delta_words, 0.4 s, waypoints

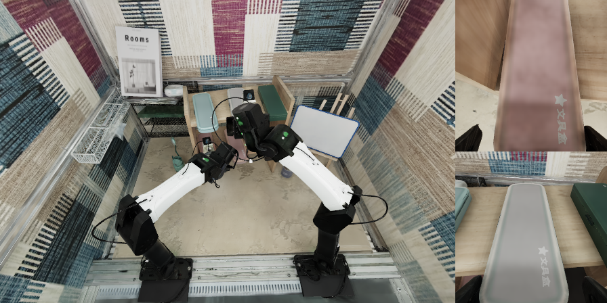R 51 452 521, -9 36 93, 99 -1 10, 92. L -91 667 481, -21 71 67, 96 3 27, 92. Camera 897, -2 77 64, 100 2 0

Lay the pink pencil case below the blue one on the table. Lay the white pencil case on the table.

R left 7 down 2 away 18 ccw 2 L right 1 down 2 away 17 tipaway 1 cw 1 tipright 1
